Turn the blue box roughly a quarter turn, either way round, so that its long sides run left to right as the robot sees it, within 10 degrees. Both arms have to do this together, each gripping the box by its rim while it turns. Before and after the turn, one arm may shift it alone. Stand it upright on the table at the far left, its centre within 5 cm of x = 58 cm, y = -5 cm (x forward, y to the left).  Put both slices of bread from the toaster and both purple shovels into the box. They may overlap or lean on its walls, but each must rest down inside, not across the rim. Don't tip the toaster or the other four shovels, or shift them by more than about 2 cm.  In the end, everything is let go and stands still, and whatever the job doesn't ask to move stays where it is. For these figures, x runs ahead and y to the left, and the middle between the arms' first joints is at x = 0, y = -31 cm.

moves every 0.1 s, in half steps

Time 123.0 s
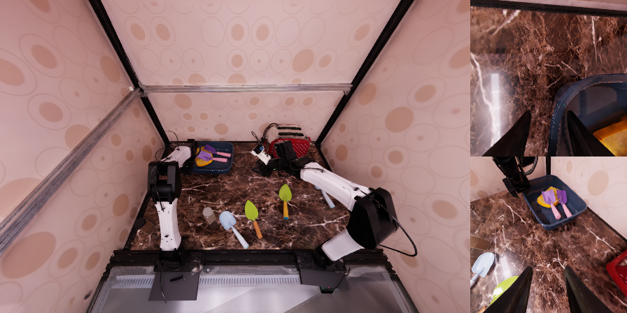C551 R532648362433565537550502587045 L431687376452587511502489599050

L500446507
L500420500
L501400490
L500392469
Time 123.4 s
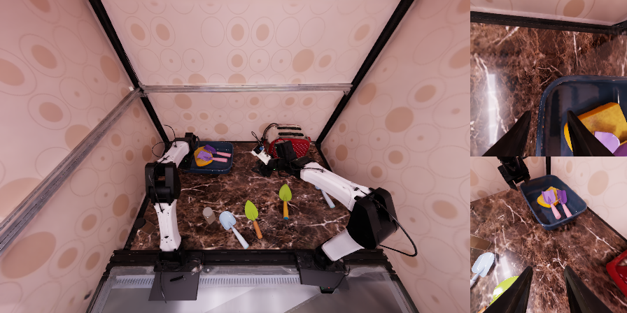C551 R532648362433565537550502587045 L431674379452586515502484599050

L501398448493500500500
L500412425490500499500
L502420416488500500500
L503452437488500500500
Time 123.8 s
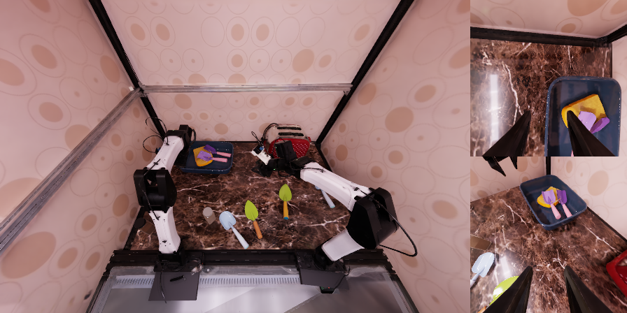C551 R532648362433565537550502587045 L431657372451586517502481598050

L502488454486500500500
L502518473486500500500
L500528481486500500500
L500526486487500498500
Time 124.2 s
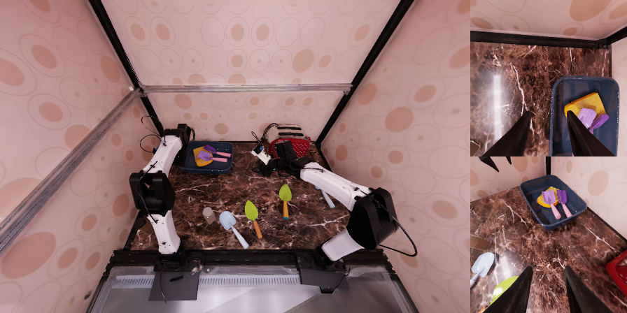C551 R532648362433565537550502587045 L432654368451586516502483598050

L502522487488500500500
L501522490490500499500
L501520494493500500500
L501518497493500500500
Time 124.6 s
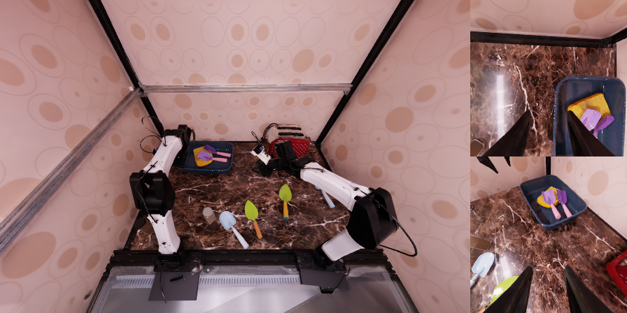C551 R532648362433565537550502587045 L432655367451586514502486599050

L500514500
L501510502
hold
L501496502
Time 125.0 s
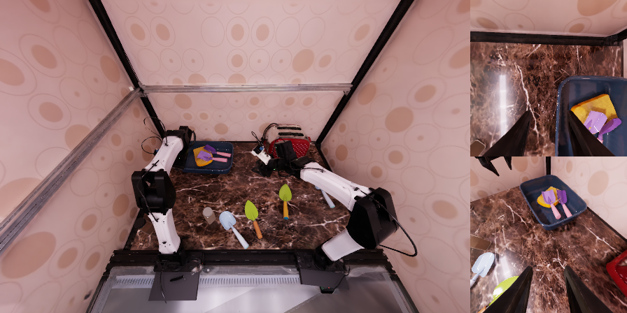C551 R532648362433565537550502587045 L432657367451587511502488599050

L501494502
L501496502
L501496502
L501496502
L501494502
L501496502
L501496502
L499496503
L499496503
L499496503
L501496502
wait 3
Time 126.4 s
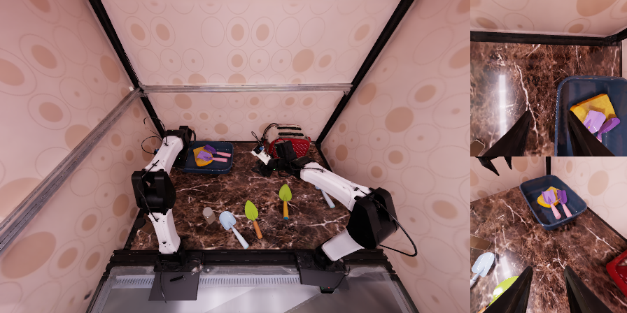C551 R532648362433565537550502587045 L432657367451586512502488599050

hold
hold
hold
hold
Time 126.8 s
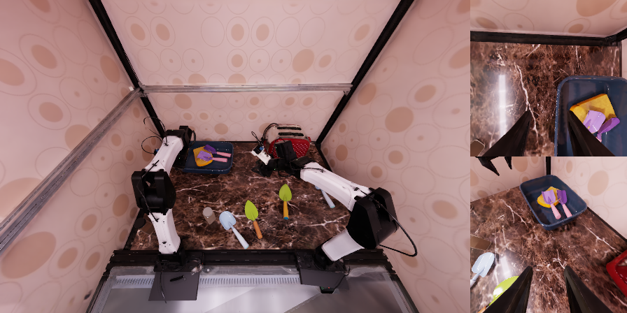C551 R532648362433565537550502587045 L432657367451586512502488599050

done
